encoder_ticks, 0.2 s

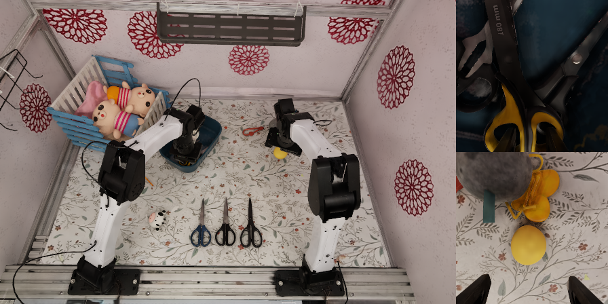R joints 9 115 90 -49 9 28, 444 -259 87, 30 -11 -95, -34 -94 0, 79. L joints -27 138 116 -68 1 -15, 411 87 31, -2 -3 -100, -23 -97 3, 27. Camera -107 -39 918, 53 -2 -85, 0 -100 2
2152,3362,3072,1494,2147,2363,79,1736,3614,3370,1272,2064,1874,27

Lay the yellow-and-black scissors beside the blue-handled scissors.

2152,3362,3072,1494,2147,2363,79,1738,3614,3361,1275,2063,1876,27
